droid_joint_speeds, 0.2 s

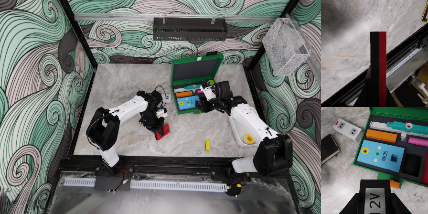R joints 17 81 61 -35 -14 -4, 335 -158 157, 46 39 -80, 47 -87 -16, 44. L joints -34 100 71 -69 35 -9, 176 67 105, -41 -41 -81, -27 -80 54, 18. Camera -159 45 956, 50 3 -86, 3 -100 -1

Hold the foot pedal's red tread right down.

[0.00, 0.00, 0.00, 0.00, 0.00, 0.00, 0.66, 0.01, 0.01, 0.01, -0.01, 0.03, 0.02, 1.00]
